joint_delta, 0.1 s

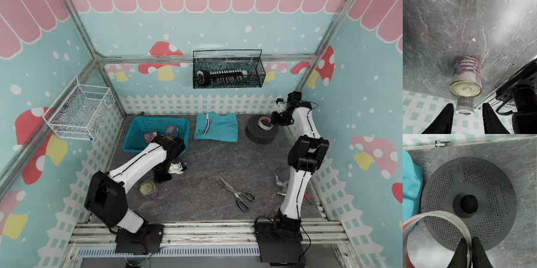R joints -12 132 128 -61 -15 -9, 541 -385 150, 45 15 -88, 2 -99 -16, 4. L joints -32 88 71 -86 -14 36, 200 231 146, -8 34 -94, -94 -35 -5, 36. Camera -118 42 881, 62 -1 -79, -1 -100 1

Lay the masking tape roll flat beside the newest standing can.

R501404418475416533496 L515454492557558509499
